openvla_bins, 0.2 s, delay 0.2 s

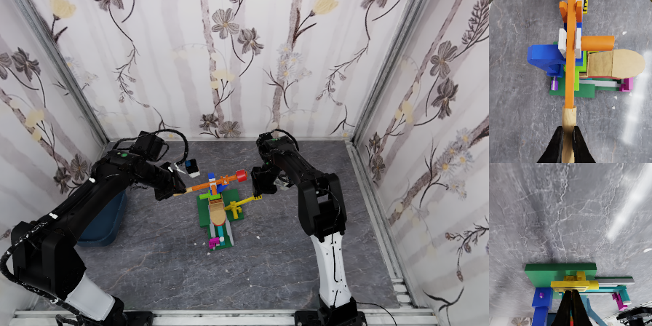R 42 110 968, -32 66 68, 21 75 -63, 0. L -197 81 844, 46 35 81, 28 81 -51, 8. Camera 903, 0 -64 -77

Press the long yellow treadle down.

130 131 132 128 128 128 0 128 128 128 128 128 128 20
